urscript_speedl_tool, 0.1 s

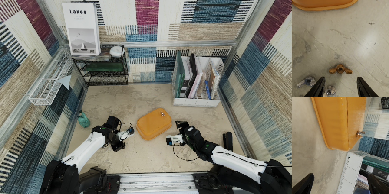R 188 792 376, -30 55 78, -20 -83 51, 88. L -159 833 304, 26 96 14, 46 1 -89, 55. Camera 891, -1 78 62, 100 1 0

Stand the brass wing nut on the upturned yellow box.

speedl(in_tool([0.000, 0.000, 0.000, 0.00, 0.00, 0.00]), a=5) # right
rq_move(1) # right
speedl(in_tool([0.000, 0.004, 0.001, 0.00, 0.00, 0.00]), a=5) # left
rq_move(96) # left
